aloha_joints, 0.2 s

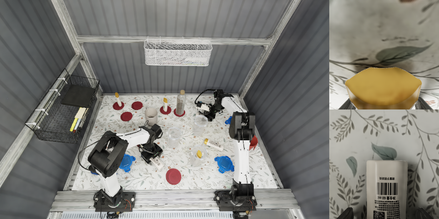R joints 0 143 122 -59 -23 -67, 518 -239 17, 14 40 -91, 93 -37 -2, 66. L joints -33 102 57 -49 16 -76, 203 113 15, -21 -20 -96, 67 -74 1, 65. Camera -125 66 893, 63 -2 -78, -1 -100 1
[-0.584, 1.783, 1.001, -0.855, 0.277, -1.320, 0.68, -0.002, 2.502, 2.123, -1.029, -0.406, -1.161, 0.69]

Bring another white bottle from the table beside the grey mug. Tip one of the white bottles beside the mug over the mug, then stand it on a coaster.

[-0.577, 1.794, 1.007, -0.860, 0.281, -1.313, 0.62, -0.003, 2.504, 2.122, -1.022, -0.396, -1.154, 0.61]
